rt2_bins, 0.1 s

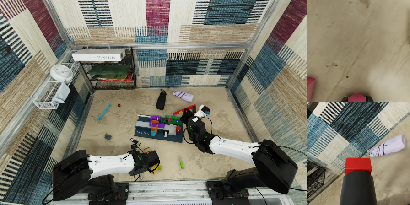R 368 -127 200, 98 1 -19, -13 -70 -70, 16. L 116 156 15, 24 8 -97, 27 -96 -1, 18. Camera -109 69 863, 63 0 -78, -2 -100 -1

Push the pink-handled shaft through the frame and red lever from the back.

0 128 128 125 130 126 128 225 131 129 132 129 128 126 221
